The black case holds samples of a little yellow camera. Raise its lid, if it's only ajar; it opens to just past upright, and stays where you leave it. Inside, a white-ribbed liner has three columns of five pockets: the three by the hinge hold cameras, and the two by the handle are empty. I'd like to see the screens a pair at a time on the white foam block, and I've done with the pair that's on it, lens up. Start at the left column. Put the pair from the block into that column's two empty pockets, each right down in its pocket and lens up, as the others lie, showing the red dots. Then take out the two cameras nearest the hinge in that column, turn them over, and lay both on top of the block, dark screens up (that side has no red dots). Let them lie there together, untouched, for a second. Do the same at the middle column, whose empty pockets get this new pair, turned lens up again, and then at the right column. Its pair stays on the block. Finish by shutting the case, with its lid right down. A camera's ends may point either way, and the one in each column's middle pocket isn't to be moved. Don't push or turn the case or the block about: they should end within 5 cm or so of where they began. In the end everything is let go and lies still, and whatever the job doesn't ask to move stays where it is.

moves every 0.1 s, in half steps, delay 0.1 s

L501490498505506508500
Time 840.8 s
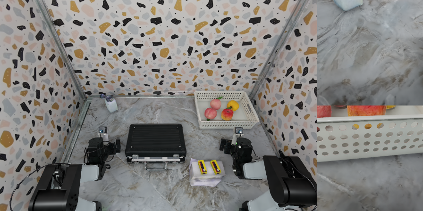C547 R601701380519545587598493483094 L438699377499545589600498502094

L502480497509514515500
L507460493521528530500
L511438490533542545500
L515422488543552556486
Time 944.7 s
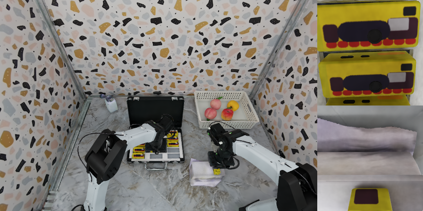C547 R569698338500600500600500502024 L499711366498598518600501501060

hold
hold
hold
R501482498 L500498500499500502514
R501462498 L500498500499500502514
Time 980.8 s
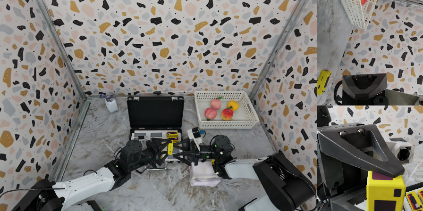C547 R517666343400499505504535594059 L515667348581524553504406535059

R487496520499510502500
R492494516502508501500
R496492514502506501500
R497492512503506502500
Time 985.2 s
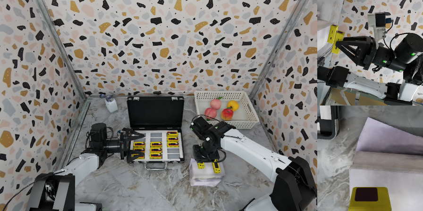C547 R550689341493600503600507507024 L487667349599509511504406534094

R521516490494504487490 L497494501
R520512491495502490490 L497496501
R518510490495502490490 L499496502
R518510490494502491490 L499494502
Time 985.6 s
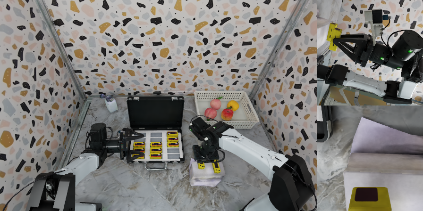C547 R551690341495600502600505505024 L487666349599508510504406535094

R519510488494502491490 L501496503
R516510489494502491490 L501496503
R514510490495502492490
R510510492494502494490
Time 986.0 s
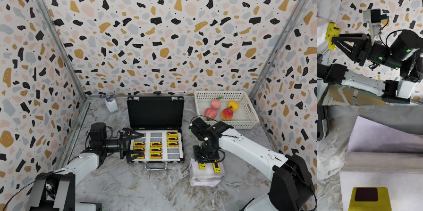C547 R552690341497600502600502504024 L486666349599507510503407535094

R509506494
R504504498
hold
hold
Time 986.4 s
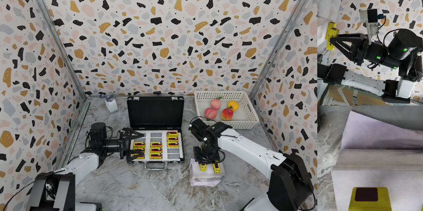C547 R553691340500600499600500504024 L486666349599507510503407535094

hold
R501516498
R502532497
R500536500
R496530507
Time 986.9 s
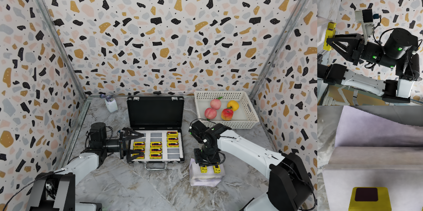C547 R554694338501600497600499504024 L486666349599507510503406535094

R490518515507500504490
R490514515508500505490
R491508514507500504490
R493504512505500503490
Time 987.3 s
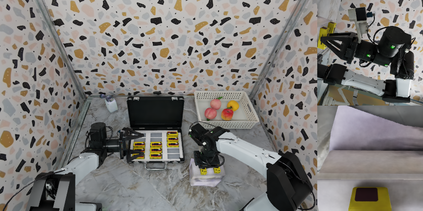C547 R554697338501600497600499504024 L486666349599507510503406535094

R494504510
R494504510
R494504510
R495506508
R495506508505500503524
R495506508503500502524
R495502508503500502517
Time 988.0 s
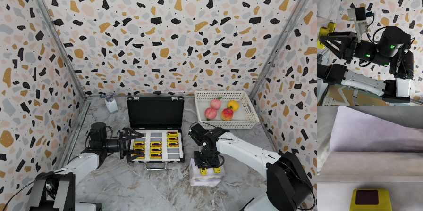C547 R554698338501600498600499504039 L486666349599507510503406535094

R497496505
R500492500
R501492498
R501470498500500500512
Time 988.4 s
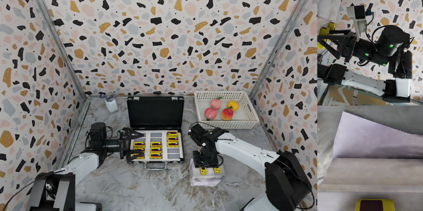C547 R553699339500600499600500504047 L486666349599507510503406535094

R500448500500500500512
R500414493500500500507
R503392481
R509412463
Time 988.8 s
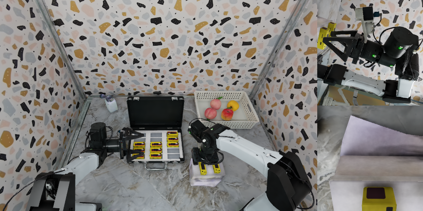C547 R552692341499600501600501504059 L486666349599507510503406535094

R514442448
R514486455495500497500
R513512473495500497500
R510518485495500497500
